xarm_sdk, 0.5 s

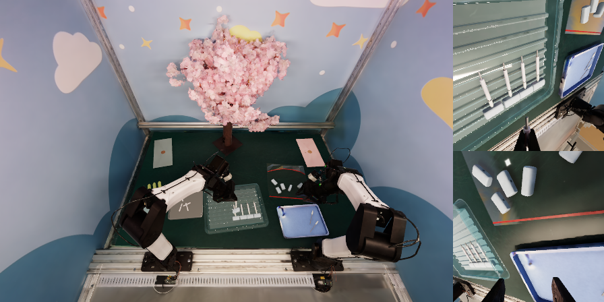R 245 -284 94, 12 46 -88, -34 -81 -47, 46. L 228 27 110, -10 -62 -78, 5 -78 62, 4. Camera -128 66 883, 63 0 -77, 0 -100 0
right.set_servo_cartesian([244.8, -283.5, 94.5, -152.0, 3.0, -21.0])
right.set_gripper_position(403)
left.set_servo_cartesian([227.6, 27.4, 110.0, 141.6, 6.1, -1.1])
left.set_gripper_position(37)

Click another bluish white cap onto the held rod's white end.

right.set_servo_cartesian([201.4, -350.2, 51.9, -180.5, 0.7, -25.6])
right.set_gripper_position(410)
left.set_servo_cartesian([221.4, 66.0, 57.5, 179.8, 2.3, 8.2])
left.set_gripper_position(10)
